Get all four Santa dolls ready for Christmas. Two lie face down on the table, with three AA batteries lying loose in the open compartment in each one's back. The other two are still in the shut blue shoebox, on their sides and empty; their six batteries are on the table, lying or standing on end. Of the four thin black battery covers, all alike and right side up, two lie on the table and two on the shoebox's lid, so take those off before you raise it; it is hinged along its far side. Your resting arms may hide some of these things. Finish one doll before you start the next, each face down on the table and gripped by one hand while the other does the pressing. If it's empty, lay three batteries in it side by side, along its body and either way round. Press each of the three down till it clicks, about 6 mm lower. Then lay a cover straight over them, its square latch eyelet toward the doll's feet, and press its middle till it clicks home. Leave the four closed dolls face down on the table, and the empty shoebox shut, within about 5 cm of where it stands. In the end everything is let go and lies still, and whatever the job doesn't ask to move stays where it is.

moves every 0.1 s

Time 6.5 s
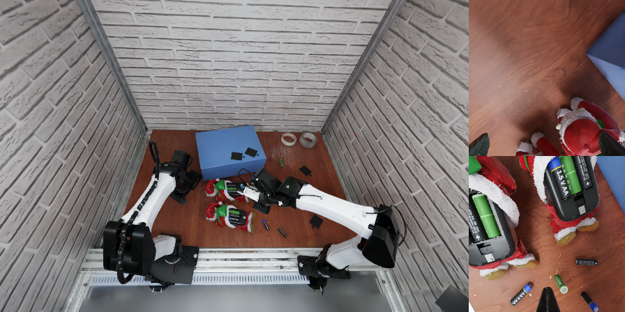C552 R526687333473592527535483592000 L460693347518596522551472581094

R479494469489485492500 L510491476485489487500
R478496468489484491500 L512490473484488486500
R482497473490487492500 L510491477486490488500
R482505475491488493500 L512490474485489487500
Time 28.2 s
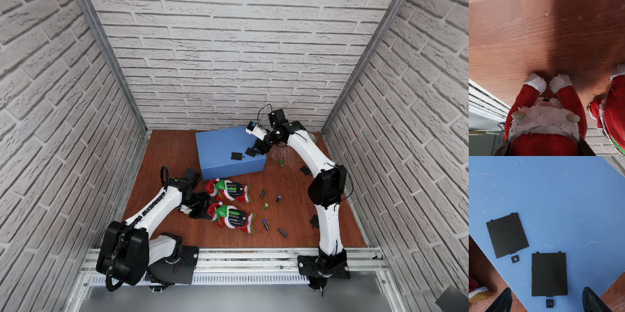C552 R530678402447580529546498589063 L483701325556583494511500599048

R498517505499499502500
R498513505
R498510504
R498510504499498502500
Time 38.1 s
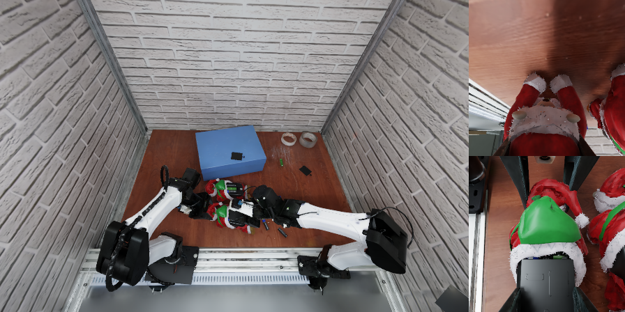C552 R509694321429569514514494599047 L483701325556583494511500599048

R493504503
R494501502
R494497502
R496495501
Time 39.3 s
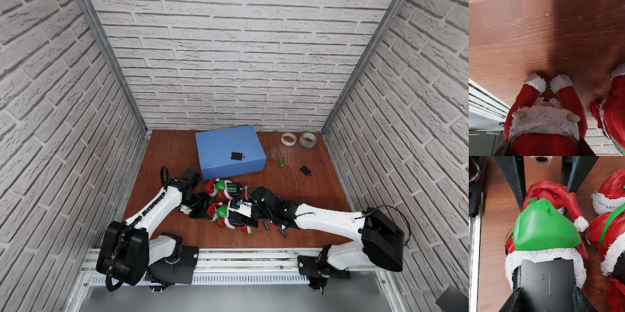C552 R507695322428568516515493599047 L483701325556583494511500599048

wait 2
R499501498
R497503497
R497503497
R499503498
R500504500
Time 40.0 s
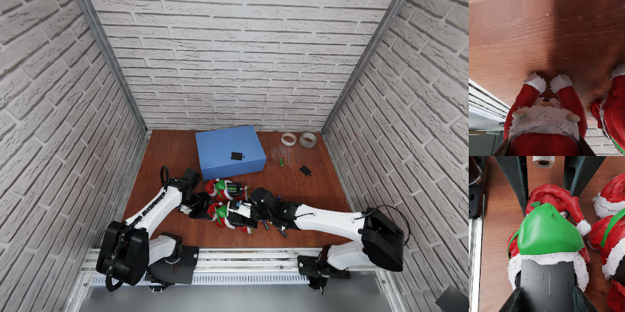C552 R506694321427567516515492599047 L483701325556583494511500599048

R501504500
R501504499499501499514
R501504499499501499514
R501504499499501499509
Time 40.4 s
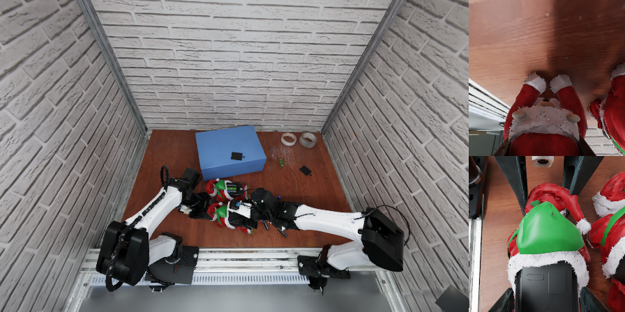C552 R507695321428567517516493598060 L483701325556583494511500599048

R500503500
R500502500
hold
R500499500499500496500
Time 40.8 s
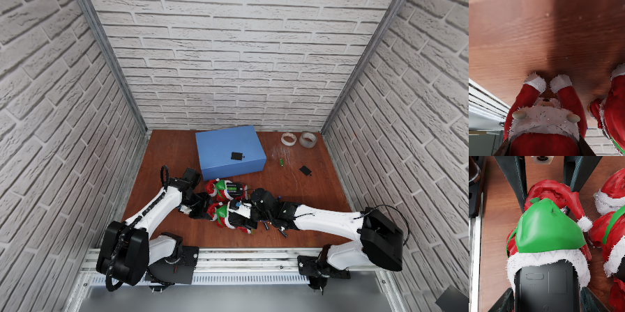C552 R507696321428568517516493598060 L483701325556583494511500599048

R499498500498500491500
R499496500497500487500
R499493501498501485500
R502495500498501483500
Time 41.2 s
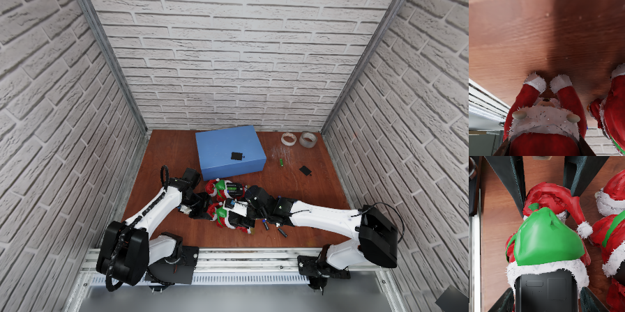C552 R505694322435574516516493598060 L483701325556583494511500599048

R506499498497501481500
R508501498496501480500
R509501498496501479500
R510500498496501480500
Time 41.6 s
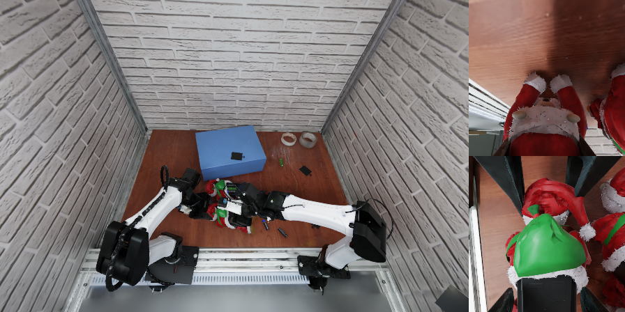C552 R504693322448584514516494599060 L483701325556583494511500599048

R510500497496501480500
R512500496497501483500
R512499496497501485500
R512500496498501489500
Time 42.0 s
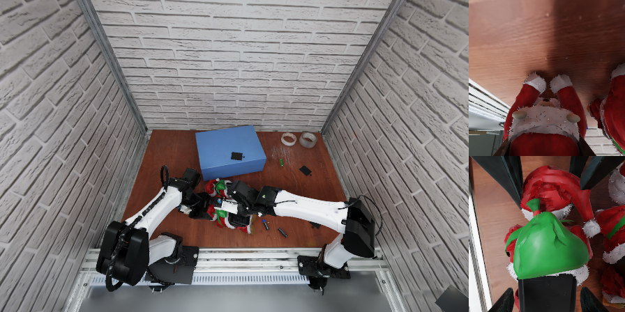C552 R504693321460591512515493599060 L483701325556583494511500599048

R509499498498501493500
R507499498499500495500
R504497499499500497500
R503496500
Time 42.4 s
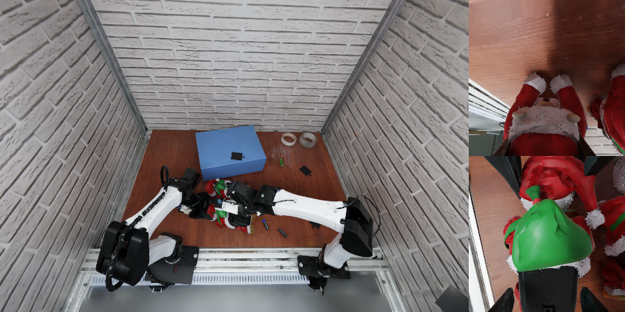C552 R506694321464593512516494599060 L483701325556583494511500599048

R501496500
R501498500
hold
hold
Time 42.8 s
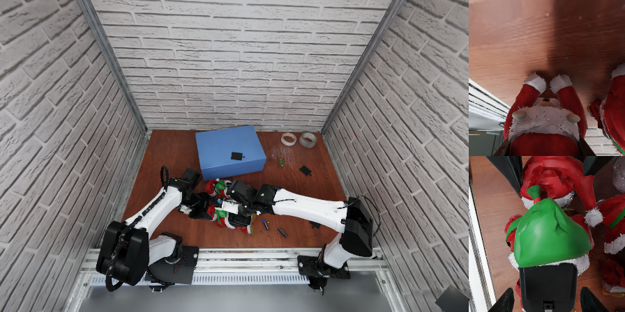C552 R506693321465593511516494599060 L483701325556583494511500599048

hold
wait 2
R499501501501500501495
R498502502501500501495
R498503502501500501492
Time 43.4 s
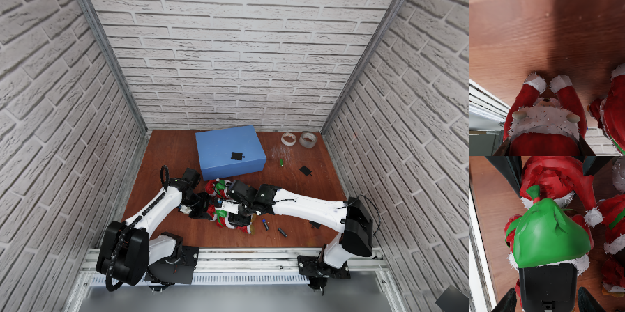C552 R506693321465593511516494599054 L483701325556583494511500599048

R498505502501500501492
R498507501500500500492
R499508501500500500492
R500510501500500500492
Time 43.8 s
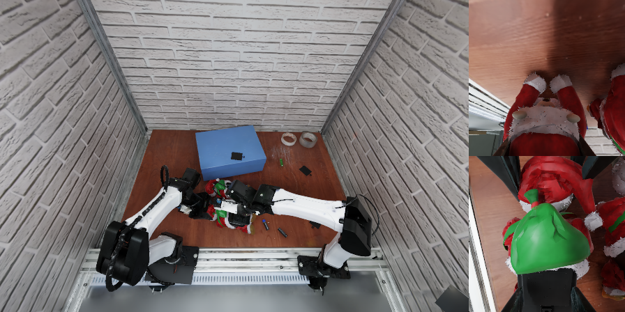C552 R505693321465593512516493599042 L483701325556583494511500599048

R500510501500500500492
R500513501500500500492
R501517500500500499492
R505519500499501498492
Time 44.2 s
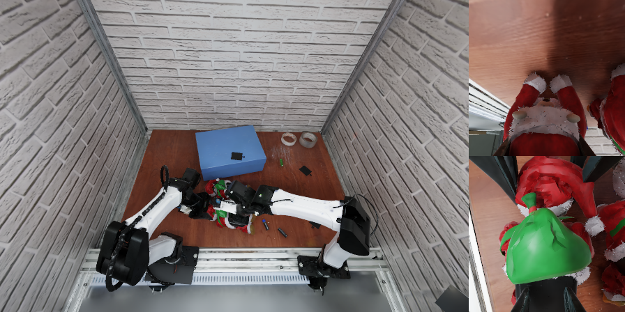C552 R505695322464593512516493599030 L483701325556583494511500599048

R508519500499501496492
R512528500498501494492
R515538498497501491492
R520552496496501488492
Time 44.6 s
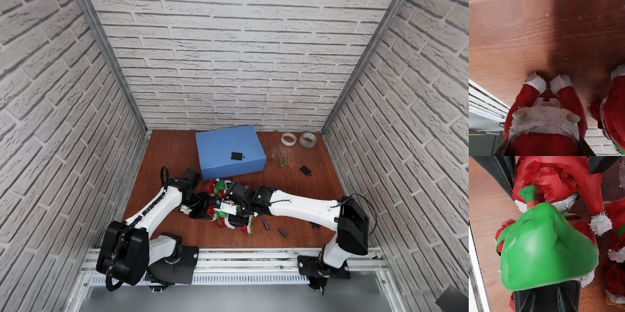C552 R505697322465593512516493599019 L483701325556583494511500599048

R524565494494501485494
R525563494494501484500
R525561493494501484500 L501498500
R527553493494502484500 L501498500
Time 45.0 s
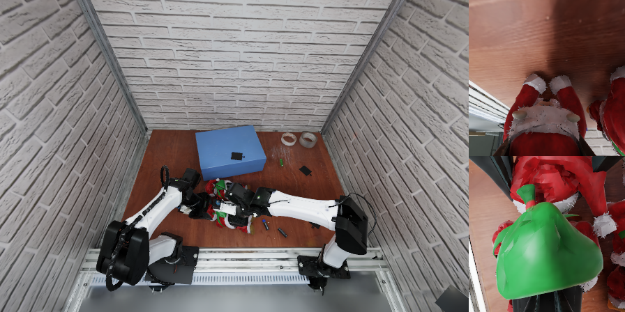C552 R504699322464593512516493599015 L483702325555583494511500599048

R520535494496501489500 L501498500
R512511494498500495500 L501498500
R509494494499500497500 L501498500
R506475495500500500500 L501498500
R507472496
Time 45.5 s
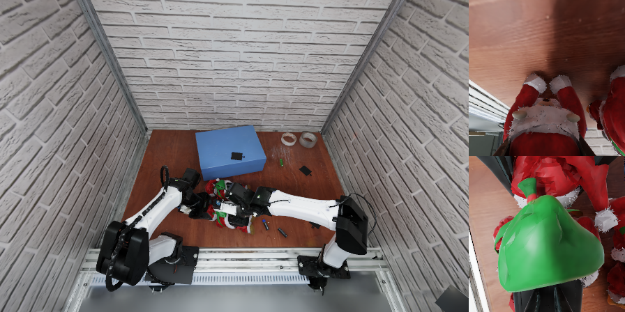C552 R505697322466593512516494599015 L483701325555583494511500599048

R505469497
R510476496500500499500
R514484495499500495500
R516489495499501493500
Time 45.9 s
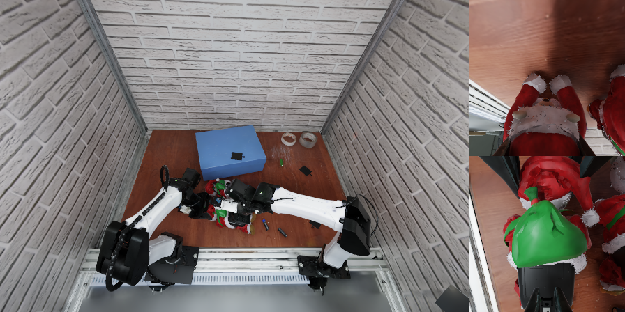C552 R506692321468594511516494599015 L483701325556583494511500599048

R516491496499501493500
R516494495499501492500
R515496495499500492500
R514497496499500492500
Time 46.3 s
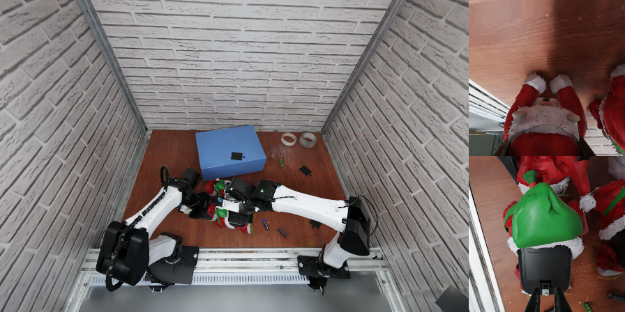C552 R510689321473596511516493598015 L483701325556583494511500599048

R511499496499500494500
R508501496499500496500
R506502496499500497500
R504502497
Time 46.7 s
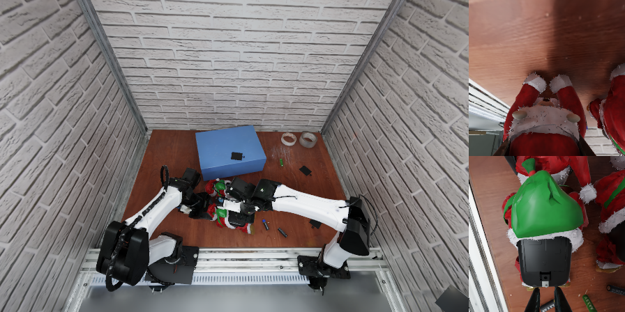C552 R511689320476597511516493598015 L483701325556583494511500599048

R503502497
R503501498
R502501498
R502501498
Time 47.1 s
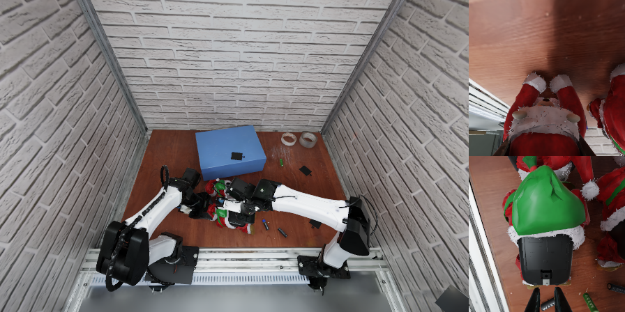C552 R512689320477597510516493598015 L483701325556583494511500599048

hold
hold
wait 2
L497493500500500500490
L494485500501499500490
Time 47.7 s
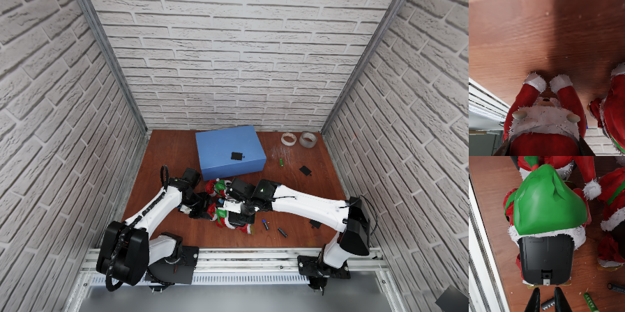C552 R512689320478597510516493599015 L483700325556583493512500599047

L480482497503500500490
L468481495506500499490
L470485495507501499490
L471483494509505499490
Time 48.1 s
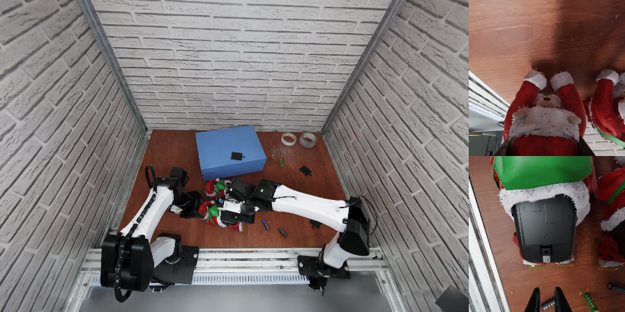C552 R512689320478597510516493599015 L474697324555583498508497600047

L470479495512508499490
L468478497513508499490
L472475500518511500490
L478475499521514501490
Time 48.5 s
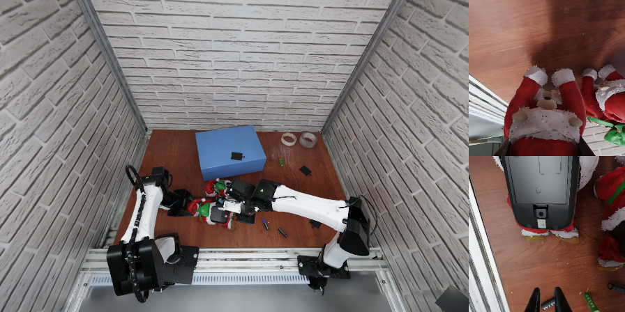C552 R512689320478597510516493599015 L463691326555583507512484598047

L483474501524514502490
L486473503525514502490
L490470509526514501490
L493466514526514499490
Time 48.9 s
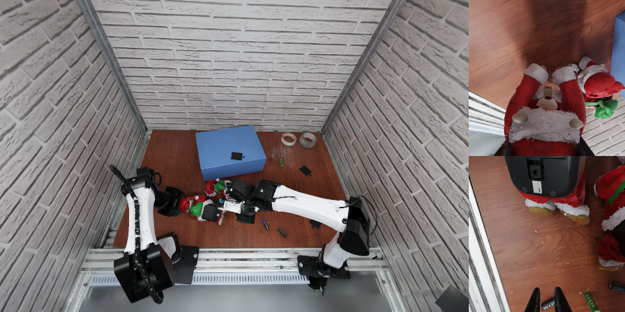C552 R512690320478597510516493599015 L457684328552583520524463590046

L502459528526513495490
L510453539524511491490
L517446547518504487490
L521441551513497484490
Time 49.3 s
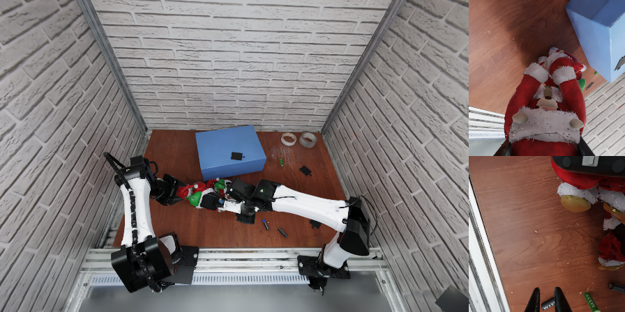C552 R512690320478597510516493599015 L457672338558577529531447579046

L509447543506488483490
L496455535500480482490
L483468528496476482490
L476479522493475484490
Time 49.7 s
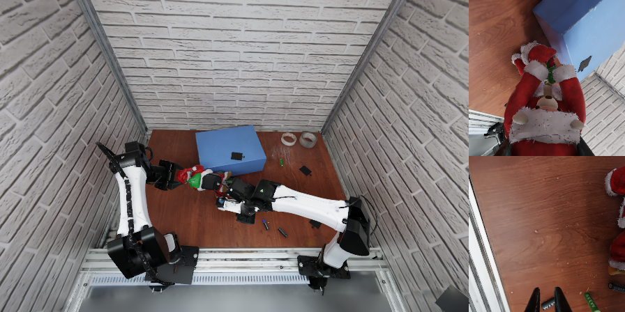C552 R512690320478597510516493599015 L455662348560570538512445583046

L472488519492475486490
L470493517492476488490
L468495516493476489490
L466496517493476490490
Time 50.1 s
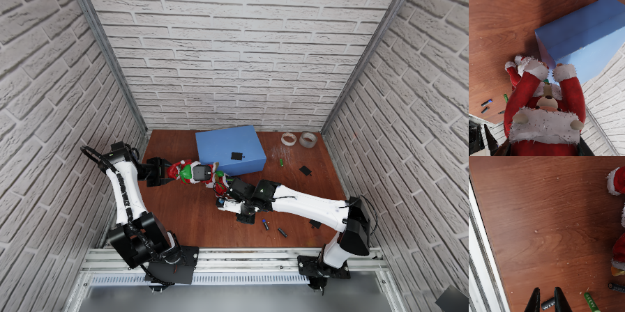C552 R512690320478597510516493599015 L444663352557570544486456589046

L464497517493475491490
L462498518493475491490
L460500519493475492490
L458501519493475494490
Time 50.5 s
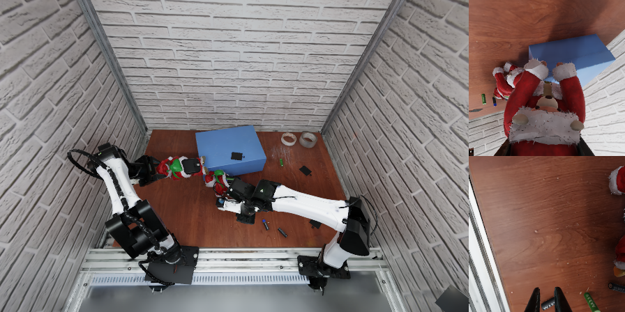C552 R512690320478597510516493599015 L433665355552570548462469587046

L458503519493475495490
L455504519493474496490
L450510522492472499490
L448515525492472501490
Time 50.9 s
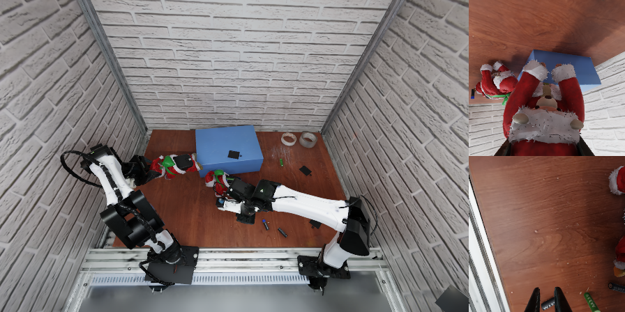C552 R512690320478597510516493599015 L425668358550571549441486580046

L454525528491474504490
L459532530491476505490
L465531528493480506490
L470538526493482505490
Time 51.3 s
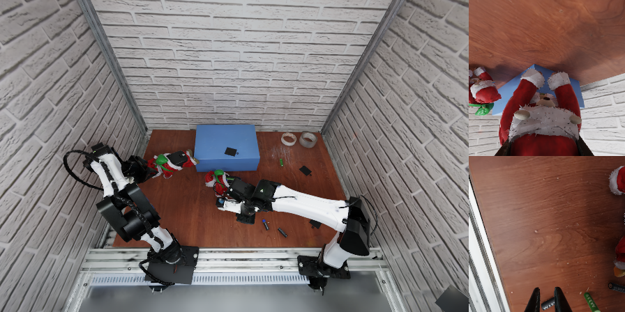C552 R512690320478597510516493599015 L419676363543576549428496569045

L474543525492484505490
L477544523492485504490
L479543521493487505490
L480538518495488505490
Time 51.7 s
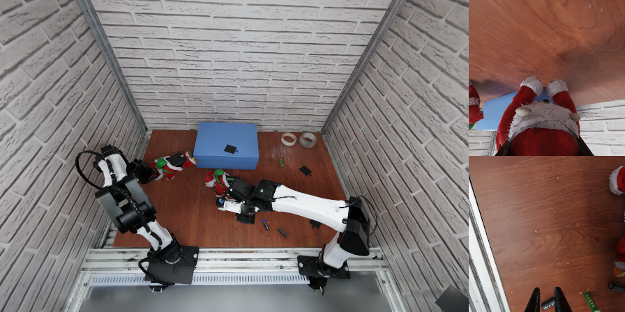C552 R512690320478597510516493599015 L416689367540581543422505563045

L483526516499490504490
L486519515502492504490
L490515512503494503490
L492514511504495502490
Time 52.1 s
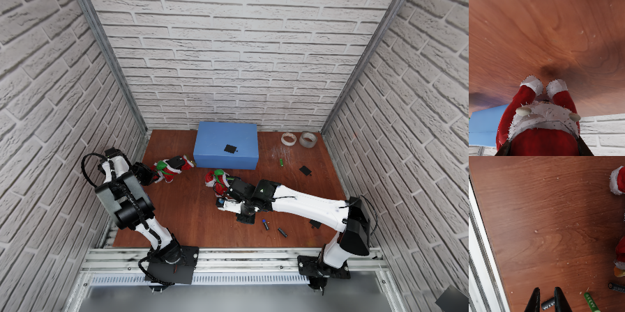C552 R512690320478597510516493599015 L414696368536583543419505559045

L494512511504496501490
L495507509504497501490
L496506509504497501490
L497506508504498501490
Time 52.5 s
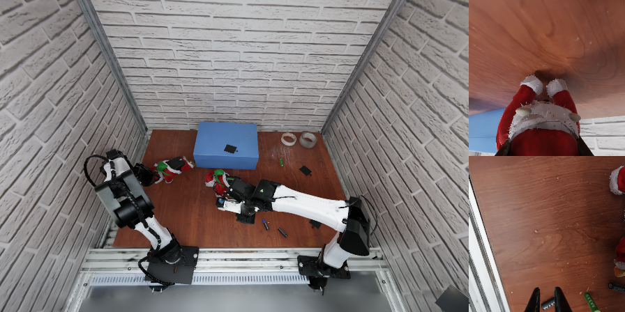C552 R512690320478597510516493599015 L413699369535583544419503558045

L498508506503498500490
L499509505502498500490
L499507505502498500490
L499504505503498500490
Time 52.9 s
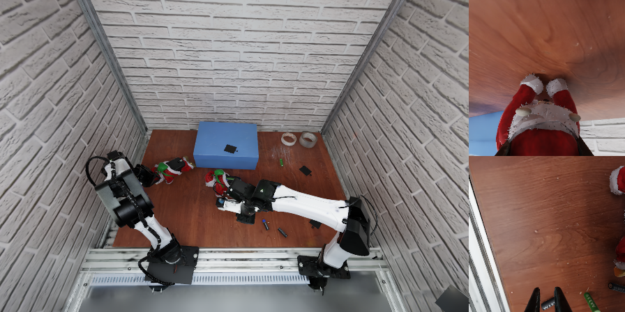C552 R512690320478597510516493599015 L413701369534583544419503558045

L499503505502498500490
L498503505502498500490
L498502505502498500490
L498502505502498500490
